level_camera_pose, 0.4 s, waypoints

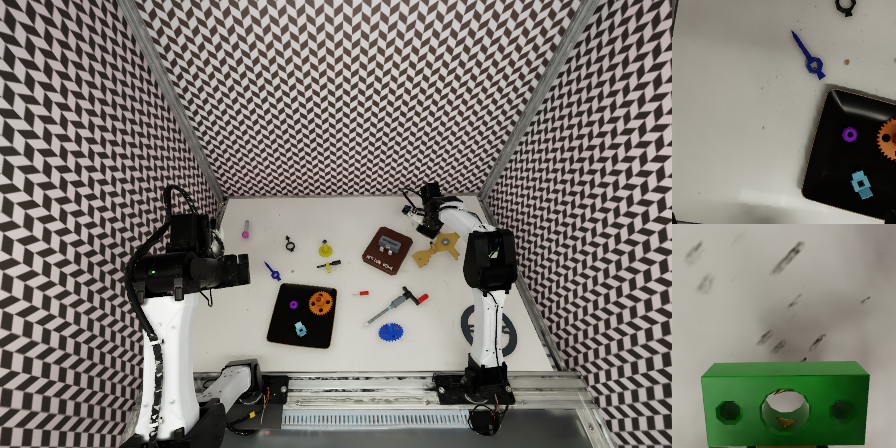R 341 828 634, 21 91 34, 57 -40 72, 20. L -271 575 317, -6 88 47, 99 -1 15, 92. Camera 881, -1 78 63, 100 2 0
R585707409521591534557460572020 L432644329494588547599499515092

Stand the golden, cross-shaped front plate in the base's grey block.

R581694410524587542548451573000
